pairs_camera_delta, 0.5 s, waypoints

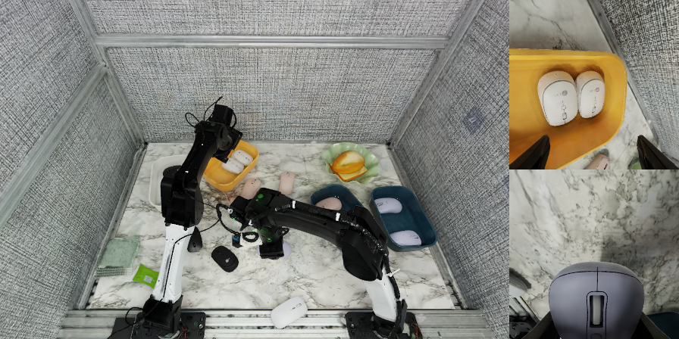R 62 247 830, 19 63 75, -2 -76 65, 58. L -91 -85 1036, 17 13 98, 51 -86 3, 81. Camera 881, 1 -63 -77

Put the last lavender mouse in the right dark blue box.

R: position x=+123 y=-52 z=-8 rotation rx=-3.9 ry=-1.6 rz=-0.9 grip=-18 | L: position x=+52 y=+118 z=-99 rotation rx=-2.4 ry=+5.7 rz=+32.3 grip=+1
